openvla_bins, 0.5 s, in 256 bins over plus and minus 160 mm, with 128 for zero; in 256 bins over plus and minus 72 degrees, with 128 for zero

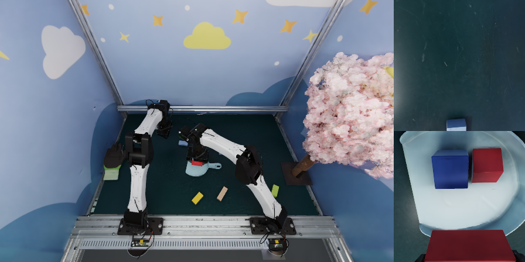R 1 170 873, -2 67 74, 99 13 -9, 59. L -188 21 993, 2 52 85, 16 -84 52, 45. Camera 869, 1 -64 -77

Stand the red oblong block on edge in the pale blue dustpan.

127 128 128 128 128 128 130 128 127 128 128 128 128 122
